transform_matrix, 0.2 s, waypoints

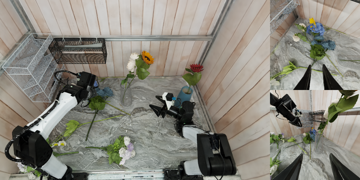R 345 -168 226, 58 82 -1, 82 -58 -1, 70. L 414 217 231, 62 20 -76, 37 -93 7, 27. Camera -117 -42 901, 63 -2 -77, -3 -100 0
right matrix: 0.015 0.816 0.577 0.345 -0.003 -0.577 0.816 -0.168 1.000 -0.014 -0.007 0.226; gripper: 0.070
left matrix: 0.689 0.372 0.622 0.414 0.323 -0.926 0.195 0.217 0.649 0.066 -0.758 0.231; gripper: 0.027

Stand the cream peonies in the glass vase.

right matrix: 0.014 0.816 0.578 0.345 -0.002 -0.578 0.816 -0.168 1.000 -0.013 -0.006 0.226
left matrix: 0.680 0.585 0.441 0.428 0.514 -0.810 0.283 0.237 0.523 0.034 -0.852 0.205; gripper: 0.029
